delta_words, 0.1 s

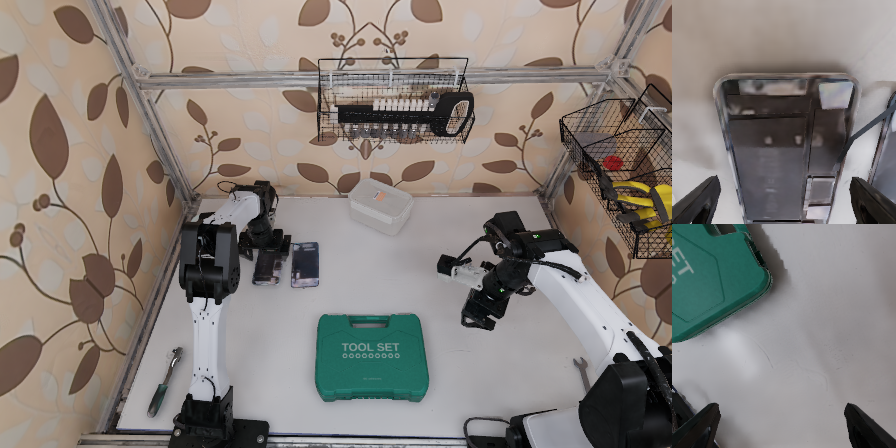R 266 734 405, -21 97 12, 50 0 87, 91. L -224 869 643, 0 100 2, 100 0 -4, 90. Camera 893, -3 75 66, 100 4 0

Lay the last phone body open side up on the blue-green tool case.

R right 0 tipaway 0 open 1 L left 1 down 9 tipaway 0 open 1
